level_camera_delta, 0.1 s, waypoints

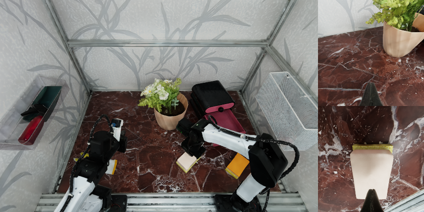R 164 802 345, -1 100 0, 69 0 -73, 0. L -168 675 394, 27 43 86, 95 -1 -30, 0. Camera 882, 0 77 64, 100 0 0

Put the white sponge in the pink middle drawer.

R499504499500501500558 L500500500501500500500
